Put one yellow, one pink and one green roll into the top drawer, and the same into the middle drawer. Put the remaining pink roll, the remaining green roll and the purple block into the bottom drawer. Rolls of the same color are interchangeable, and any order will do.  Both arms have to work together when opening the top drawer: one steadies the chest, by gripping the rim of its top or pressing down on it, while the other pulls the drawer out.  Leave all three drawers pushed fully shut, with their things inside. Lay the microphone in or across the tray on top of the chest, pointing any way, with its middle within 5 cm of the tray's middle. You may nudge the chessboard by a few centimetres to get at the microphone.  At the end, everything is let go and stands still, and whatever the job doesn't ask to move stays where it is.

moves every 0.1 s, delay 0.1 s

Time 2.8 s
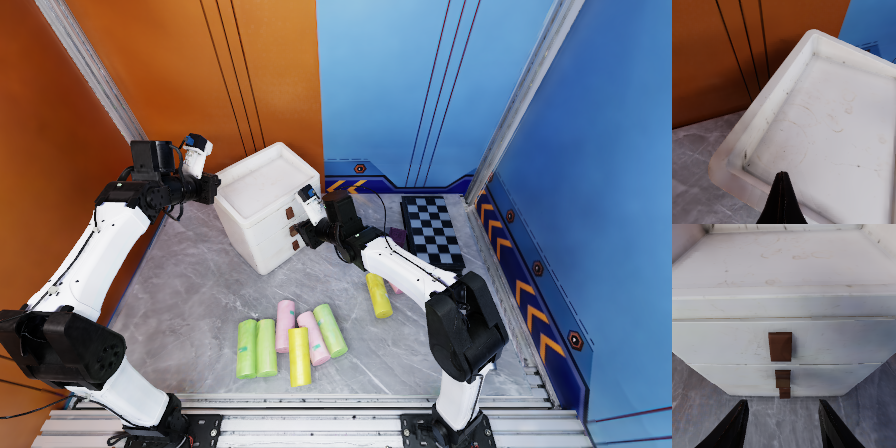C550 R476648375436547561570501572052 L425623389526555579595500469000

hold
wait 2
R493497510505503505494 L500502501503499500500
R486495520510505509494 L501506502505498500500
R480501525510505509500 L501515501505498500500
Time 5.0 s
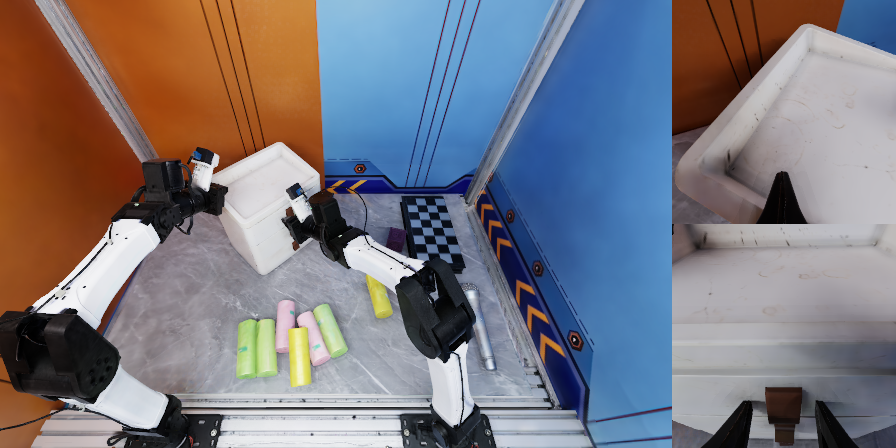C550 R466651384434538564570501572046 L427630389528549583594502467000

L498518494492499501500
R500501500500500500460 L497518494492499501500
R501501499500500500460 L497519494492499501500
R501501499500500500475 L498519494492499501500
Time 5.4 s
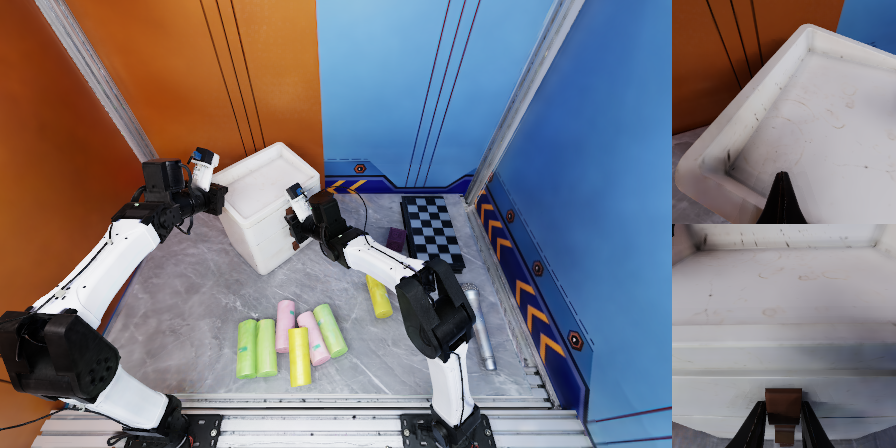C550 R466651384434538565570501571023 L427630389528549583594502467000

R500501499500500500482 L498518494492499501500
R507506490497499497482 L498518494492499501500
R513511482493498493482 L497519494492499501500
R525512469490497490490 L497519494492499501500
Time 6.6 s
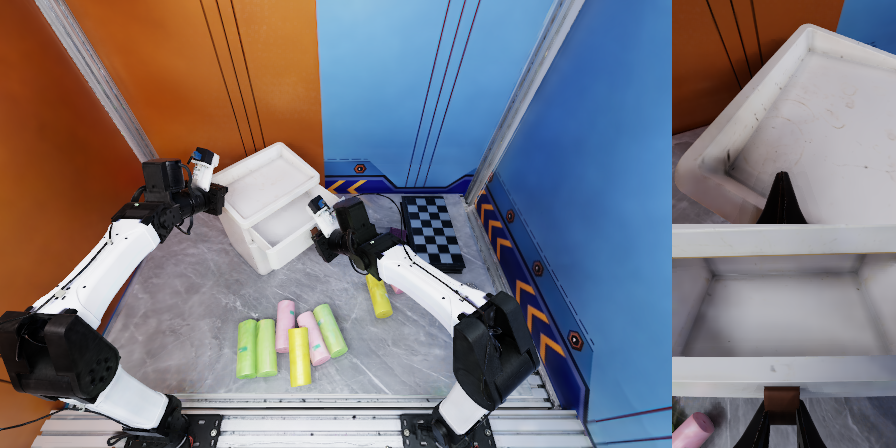C550 R487650363443560556570501571020 L427630389528549583594502467000

R529504461489496492490 L498518494492499501500
R523500470492497494490 L497519494492499501500
R520497478496500496490 L498519494492499501500
R514497483497499497490 L497518494492499501500
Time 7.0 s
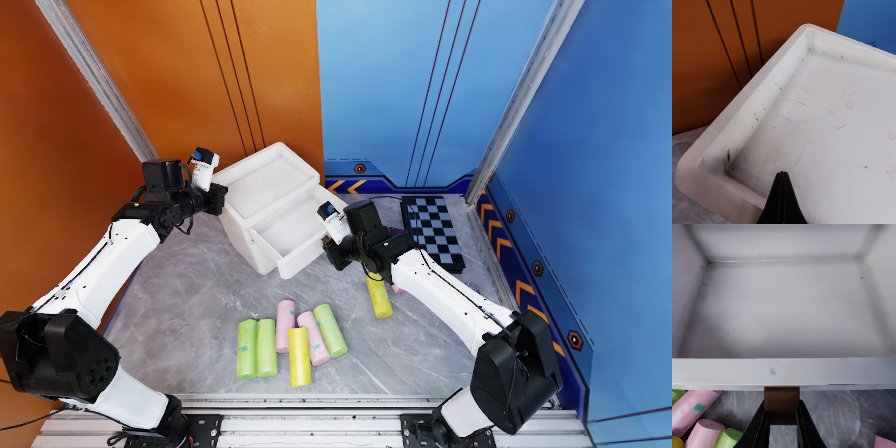C550 R494650356447567552570501571020 L427630389528549583594502467000

R511498486498499498490 L497519494492499501500
R509498489 L497519494492499501500
R508497490 L498518494492499501500
R508497490 L498518494492499501500
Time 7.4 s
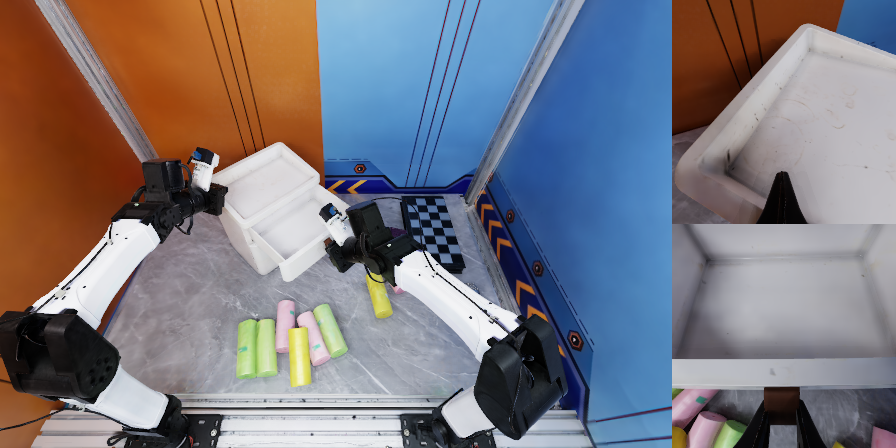C550 R495650355447568551570501571020 L427630389528549583594502467000

R508497490 L498518494492499501500
R506497491 L497518494492499501500
R504498494 L497518494492499501500
R501500496 L497518494492499501500
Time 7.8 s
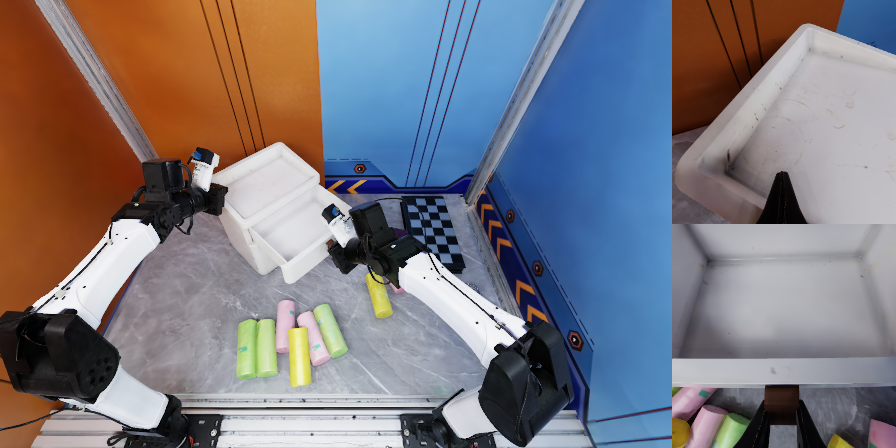C550 R497649353448568551571501571020 L427630389528549583594502467000

R501501497 L498519494492499501500
R501501497 L498518494492499501500
R501501497 L498518495492499501500
R501501497 L497518495492499501500
R501501497499499499530 L497518495492499501500
R502501496499500499530 L497519495492499501500
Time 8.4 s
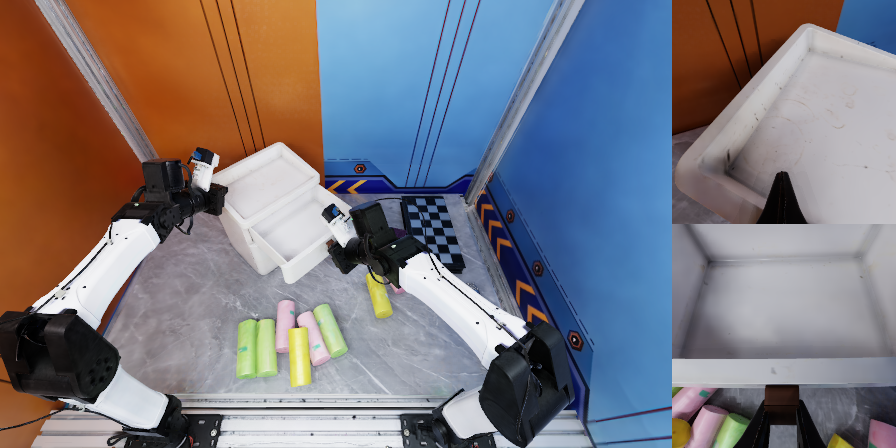C550 R497649353448568551570501571021 L427630389528549583594502467000

R510498492502507500525 L497518495492499501500
R517495493507516502500 L498518495492499501500
R509502480510526504500 L498518494492499501500
R496504471514534506500 L498518494492499501500
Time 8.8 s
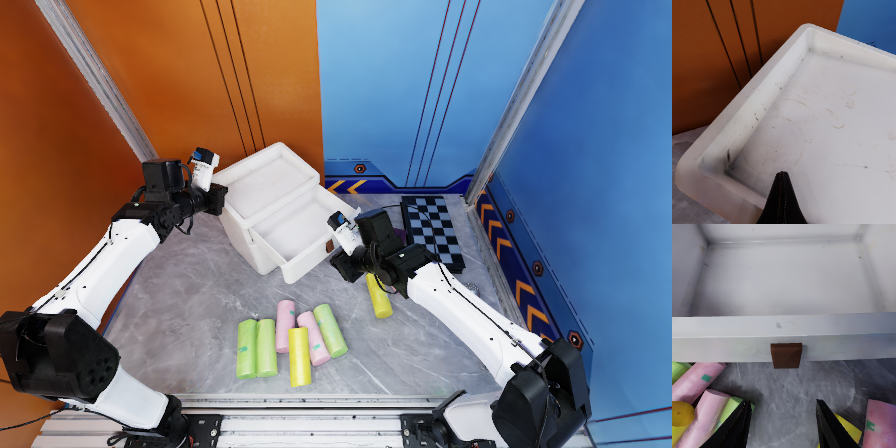C550 R502650347452570553573499568048 L427630389528549583594502467000

R482513459515536506500 L497518495492499501500
R481519457516540506500 L497518495492499501500
R484523457517542504500 L497518495492499501500
R486522456519542503500 L498518495492499501500
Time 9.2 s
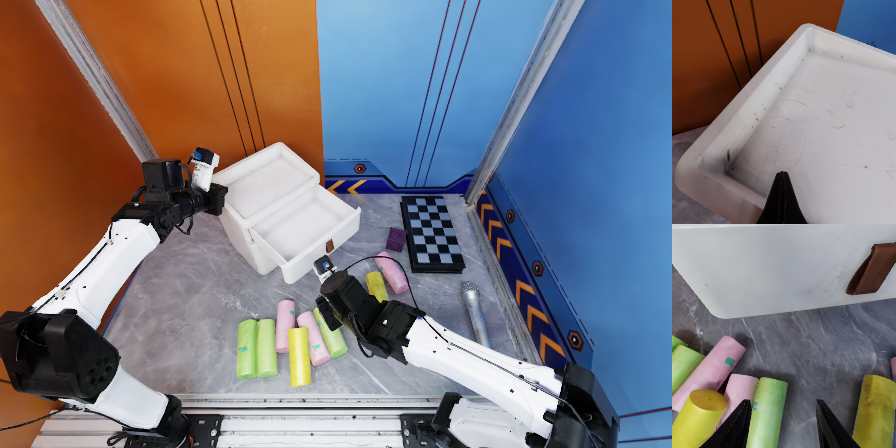C550 R494659325464566566584492554048 L427630389528549583594502467000

R486520460519539503500 L498518494492499501500
R488518463519535502500 L498518495492499501500
R486505470520531504500 L497518495492499501500
R484500472519526505500 L497518495492499501500
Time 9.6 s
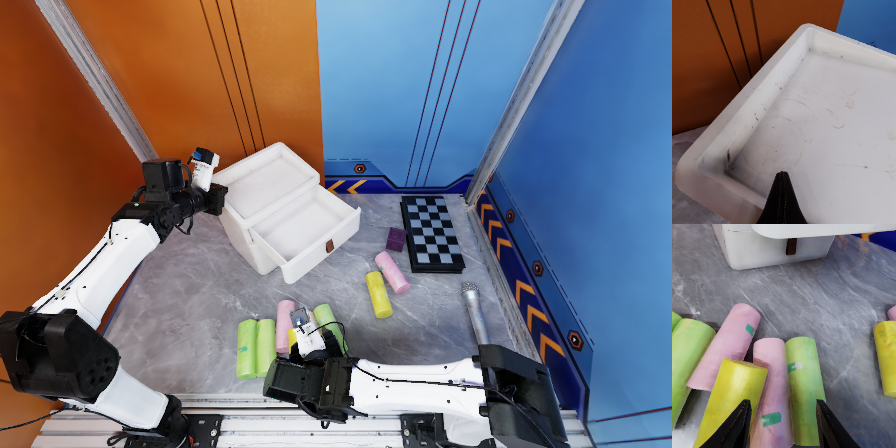C550 R485671306486561578593481531048 L427630389528549583594502467000

R487501475517522504500 L497518495492499501500
R490503476515518501500 L498518494492499501500
R488507479512513500500 L498518494492499501500
R484510480510509500500 L498519495492499501500
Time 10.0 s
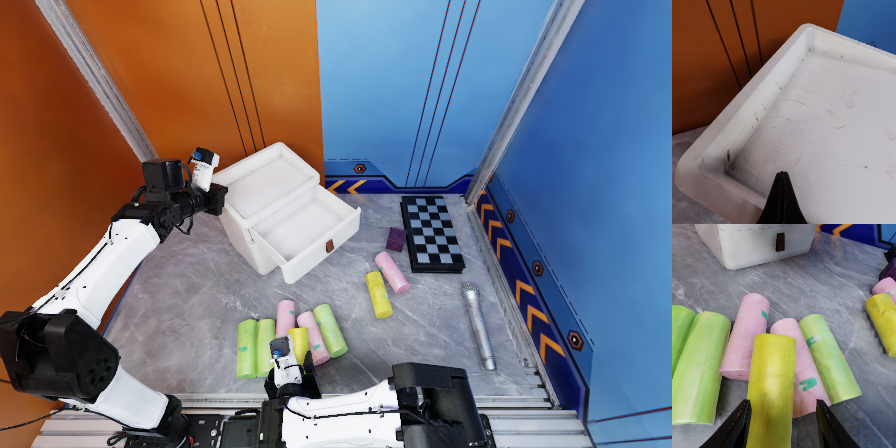C550 R477674295501555584597480512048 L427630389528549583594502467000

R489506489509506500500 L497518495492499501500
R495502496508504500500 L497518495492499501500
R500498502507502500500 L497518495492499501500
R499498503507501500500 L498518495492499501500
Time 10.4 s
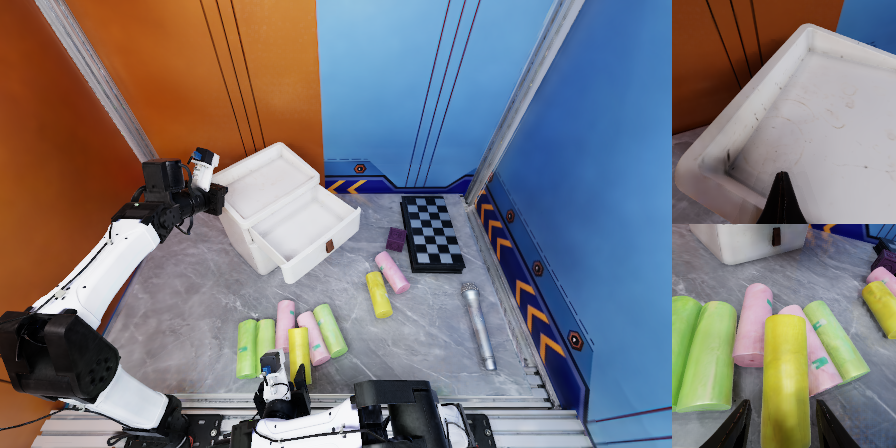C550 R475677290506552585598480505048 L427630389528549583594502467000

R497499502507500500500 L498518495492499501500
R497499502507500500500 L497518495492499501500
R496499502506499499500 L497518495492499501500
R496499502505499499500 L497518495492499501500
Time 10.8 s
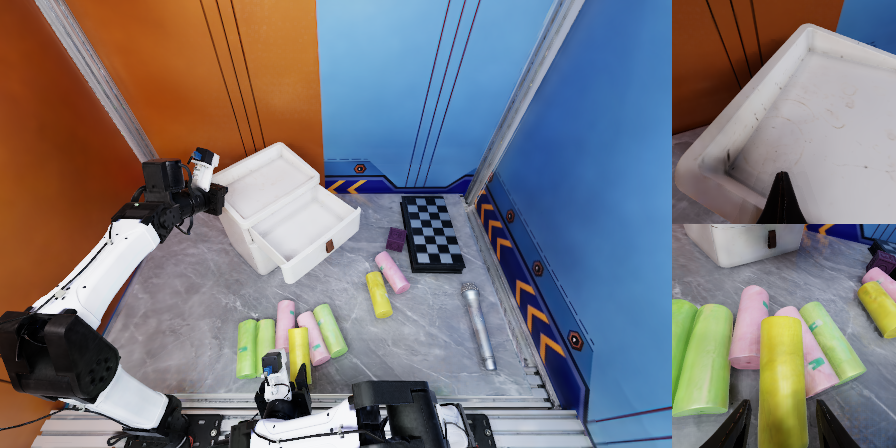C550 R475677291507551586598480503048 L427630389528549583594502467000

R497498501504499500500 L498519495492499501500
R498498501 L498519495492499501500
L498518495492499501500
L497518495492499501500
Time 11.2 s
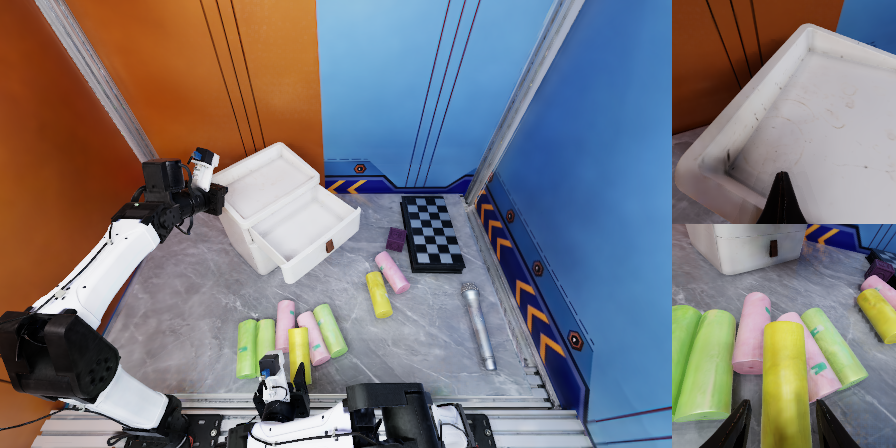C550 R474676291506547588598480503048 L427630389528549583594502467000

L497518495492499501500
L497518495492499501500
R497513507498498501507 L498518494492499501500
R493525515497497503507 L498518494492499501500
R497533523497497502500 L498518495492499501500
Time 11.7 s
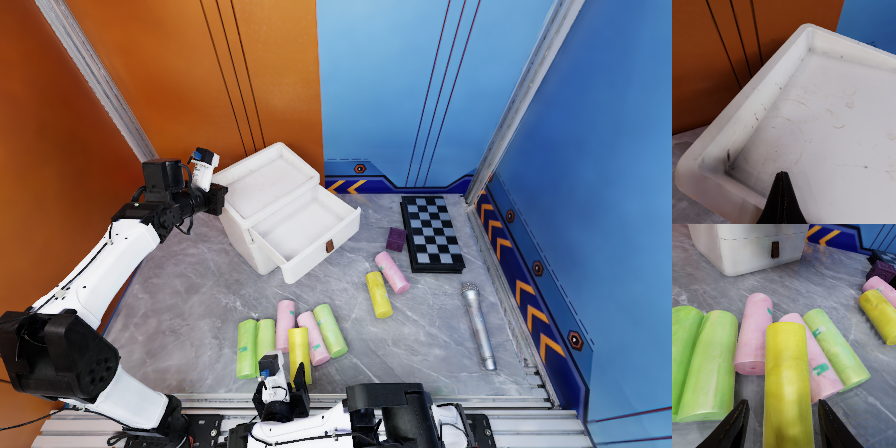C550 R474678291505547588598480505052 L427630389528549583594502467000

R500531528498498503500 L497518495492499501500
R503524525498500502500 L497518495492499501500
R505517520499501502500 L497518495492499501500
R501508511499501503500 L498518495492499501500
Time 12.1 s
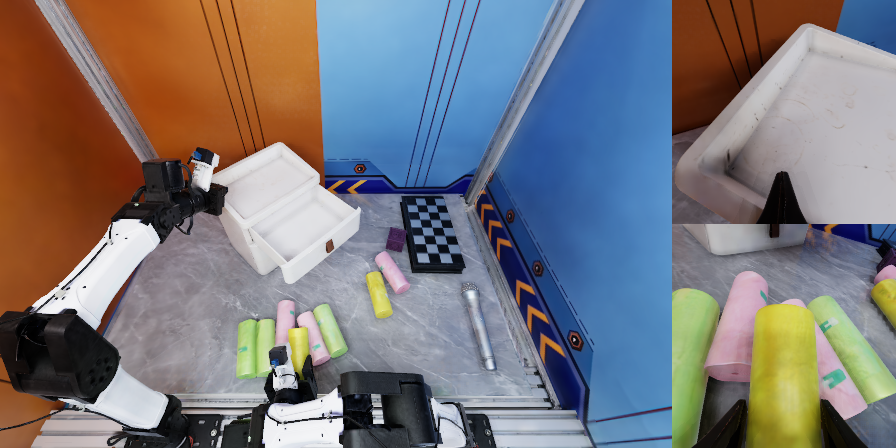C550 R476688299506549587597477505054 L427630389528549583594502467000

R501504507 L498518494492499501500
R500501504 L497518495492499501500
R501501503 L497518495492499501500
R501500503 L497518495492499501500
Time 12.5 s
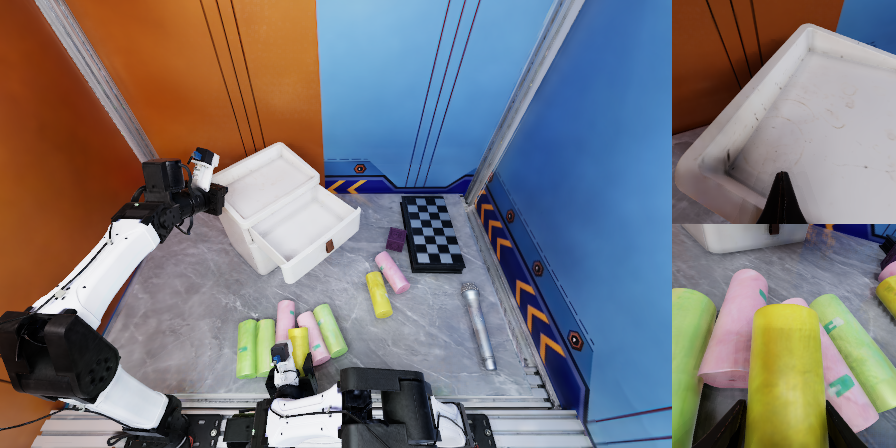C550 R476689300506549587598479505054 L427630389528549583594502467000

R502500503 L498518494492499501500
R501500503 L498518495492499501500
R501499502 L498518495492499501500
R500498501 L497518495492499501500
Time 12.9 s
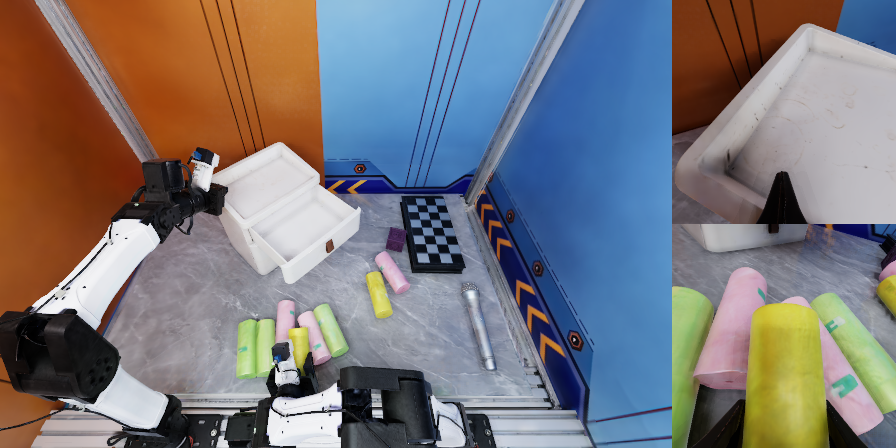C550 R477690301506549587598479505054 L427630389528549583594502467000

R500497500 L497518495492499501500
R500497500 L497518495492499501500
R500497500 L498518495492499501500
L498518495492499501500
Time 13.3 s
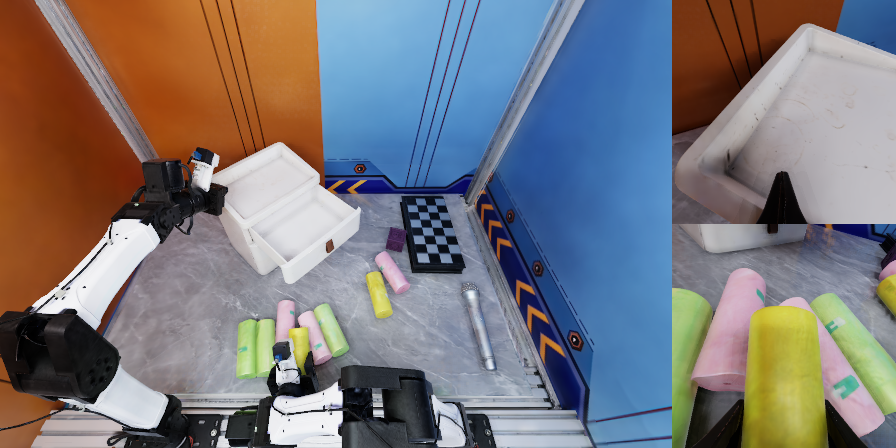C550 R477690301506549587598479505054 L427630389528549583594502467000

L497518495492499501500
L497518495492499501500
L497519495492499501500
R500501499500500500460 L498519494492499501500
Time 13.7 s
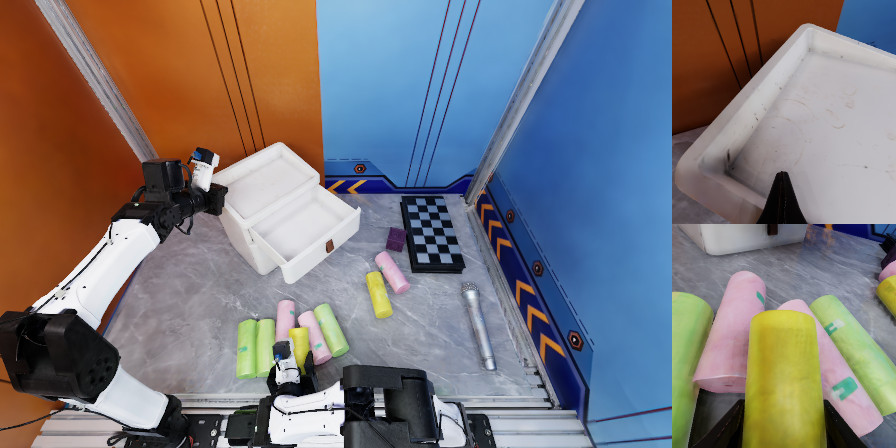C550 R477689301506549587598480505054 L427630389528549583594502467000

R500500499500500500460 L498518494492499501500
R500500499500500500460 L498518495492499501500
R500500499500500500460 L497518495492499501500
R502487489500500497460 L497518495492499501500
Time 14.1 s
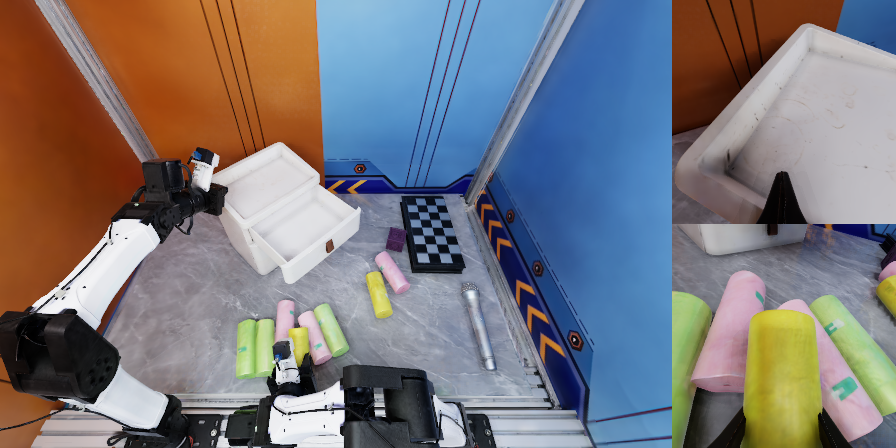C550 R477689301506549587598480505041 L427630389528549583594502467000

R504474480500500495460 L497518495492499501500
R496455480501496496490 L498518495492499501500
R485440482503490499490 L498518494492499501500
R483432500503486501490 L498518495492499501500
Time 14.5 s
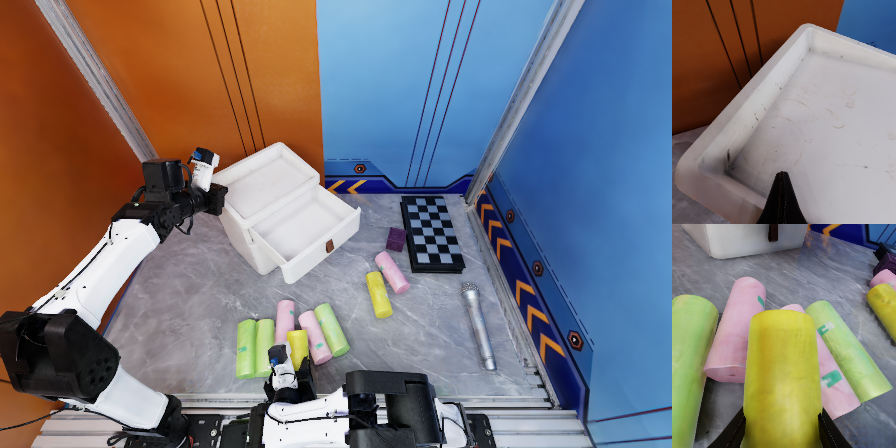C550 R476683297506549587597477507041 L427630389528549583594502467000

R482428516503482502490 L497519495492499501500
R482428526503479503490 L497518495492499501500
R482431532502477502490 L497518495492499501500
R480432534502475502490 L498518495492499501500
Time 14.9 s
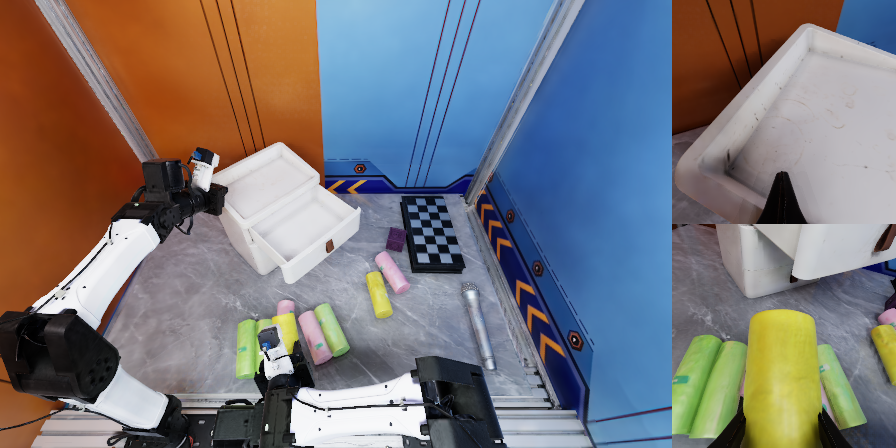C550 R473660301489549586596483522041 L427630389528549583594502467000

R476432533502473503490 L498518494492499501500
R476437538500471503490 L497518495492499501500
R476442542497469503490 L497518495492499501500
R475453552492469502490 L497518495492499501500
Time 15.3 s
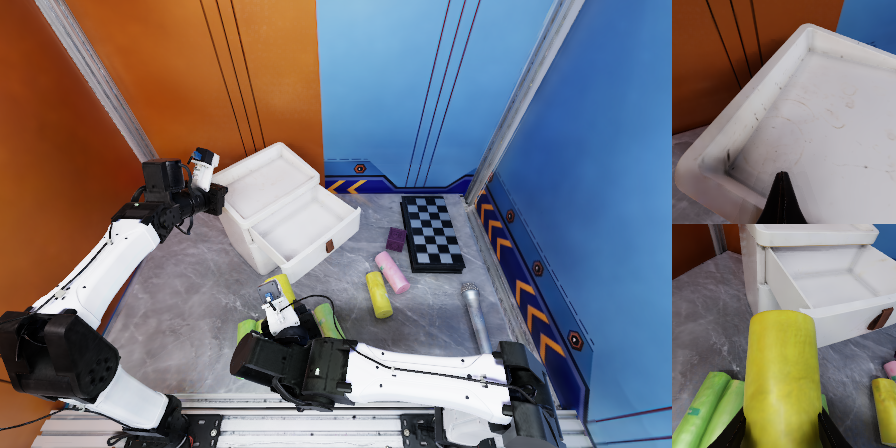C550 R473641314472550582590485541041 L427630389528549583594502467000

R473458558488469504490 L498518495492499501500
R474470564486471503490 L498518495492499501500
R474489566484472499490 L498519495492499501500
R475504559484474497490 L497518495492499501500
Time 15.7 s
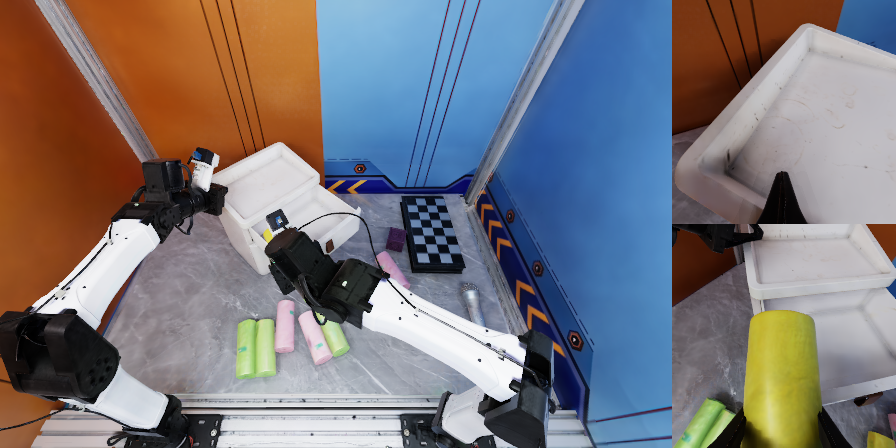C550 R473627339457557570582493556041 L427630389528549583594502467000

R477508552485477497490 L497518495492499501500
R479507538489481499490 L497518495492499501500
R479506530493485501490 L498518495492499501500
R481513518496489502490 L498518495492499501500
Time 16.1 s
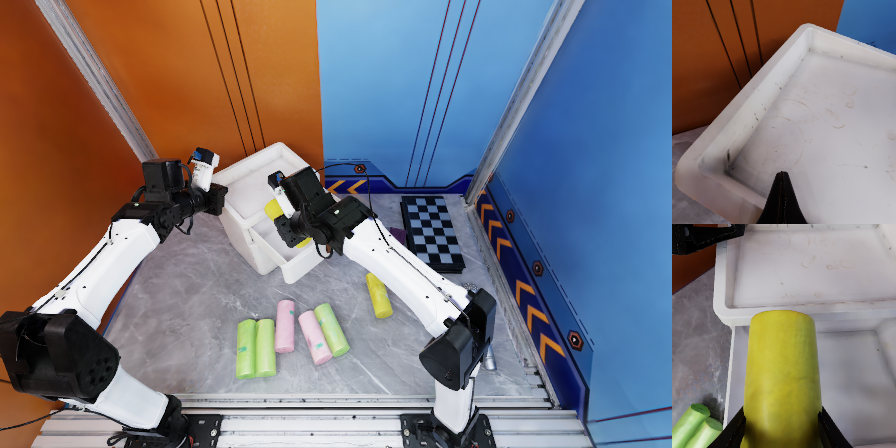C550 R470630359452569555574498567041 L427630389528549583594502467000

R482518514498492502490 L497518495492499501500
R487527507497495500490 L497518495492499501500
R490534504496496499490 L497518495492499501500
R493541501493497495490 L498518495492499501500
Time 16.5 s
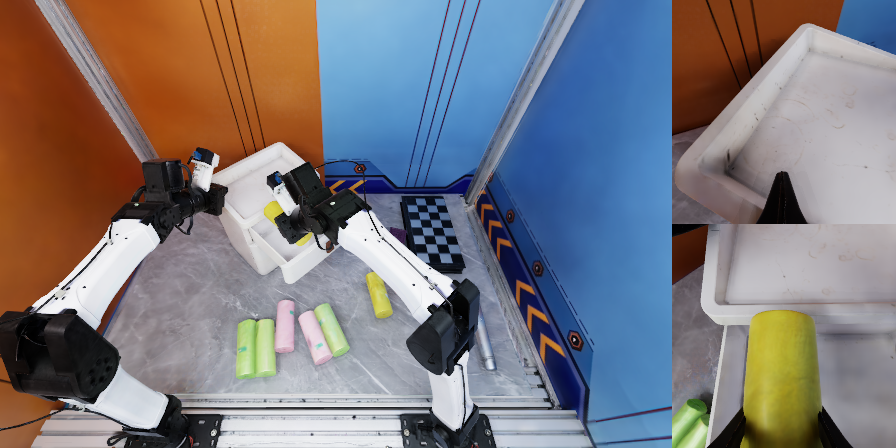C550 R469635361452573549571500571041 L427630389528549583594502467000

R495540499491498493490 L498518495492499501500
R494532500491499492490 L498518495492499501500
R495529499491499491490 L497518495492499501500
R493521500492499494490 L497518495492499501500
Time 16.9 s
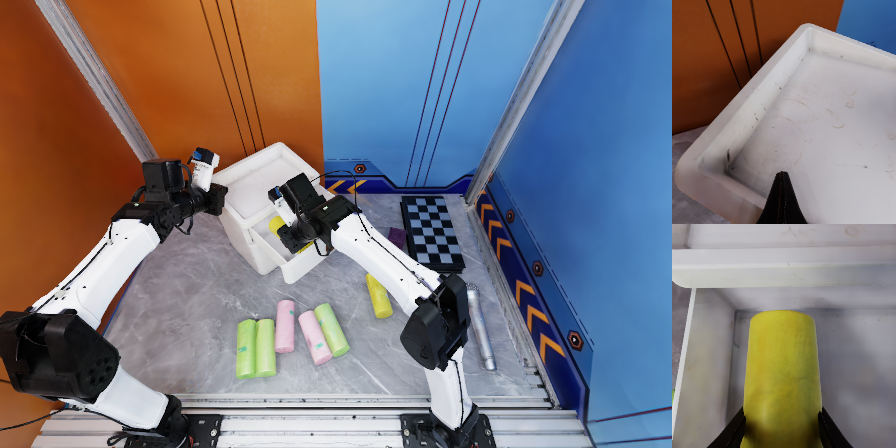C550 R470646361458581542571500571041 L427630389528549583594502467000

R491515502494500496490 L497518495492499501500
R492510502496500498490 L498518495492499501500
R492507502 L498518495492499501500
R491505501 L498518495492499501500
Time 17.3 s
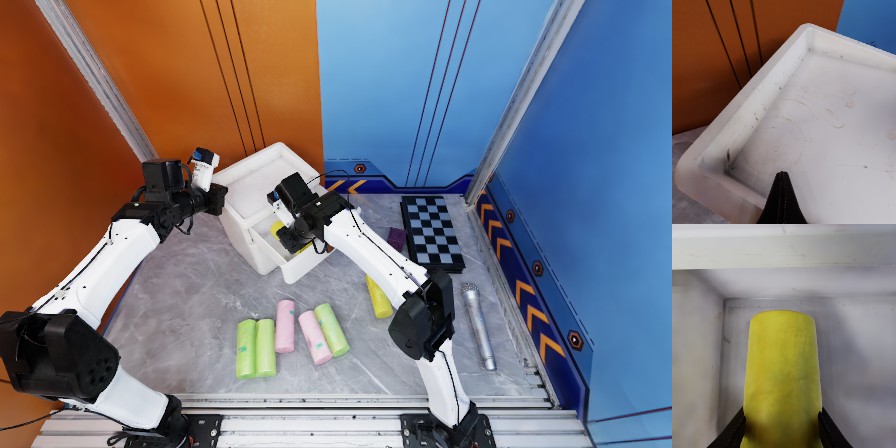C550 R470649361463585538571500570041 L427630389528549583594502467000

R491505501 L498518495492499501500
R491505501 L498518495492499501500
R491505501 L498518495492499501500
R491504501 L498518495492499501500
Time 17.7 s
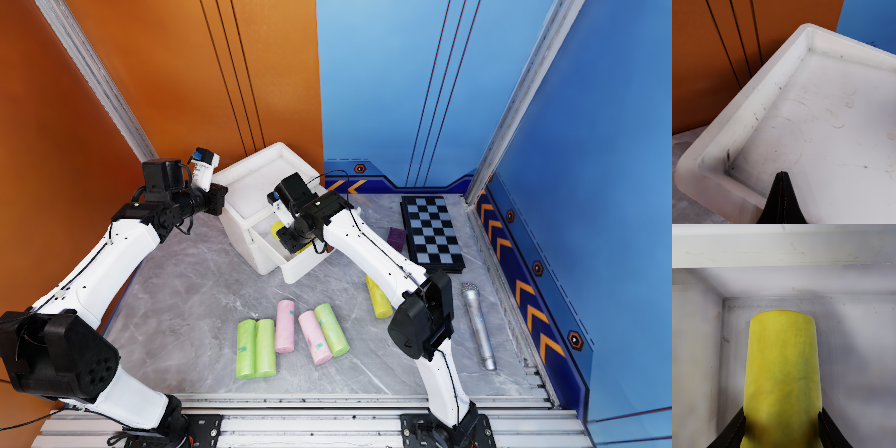C550 R470650361463585537571500570041 L427630389528549583594502467000

R492502502 L497518495492499501500
R494502501 L497518495492499501500
R496502501 L497518495492499501500
R498501501 L498518495492499501500
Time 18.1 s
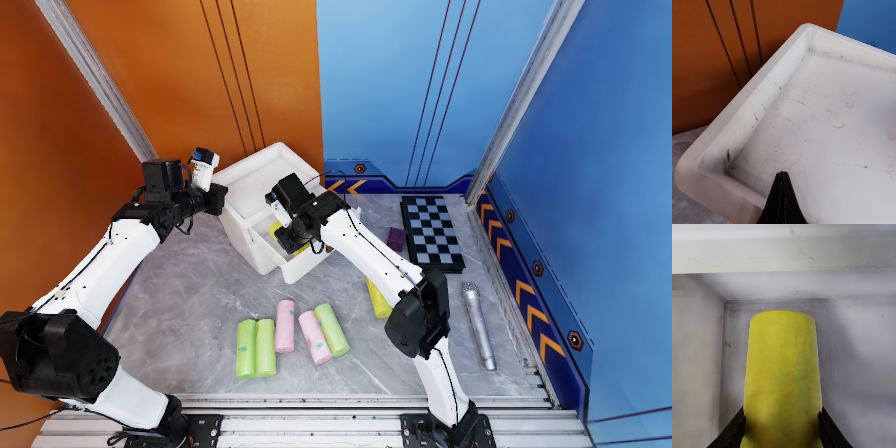C550 R469650361463585537571500570041 L427630389528549583594502467000

R498501501 L498518495492499501500
R498501501 L498518495492499501500
R498501501 L498518495492499501500
L498518495492499501500
L498518495492499501500
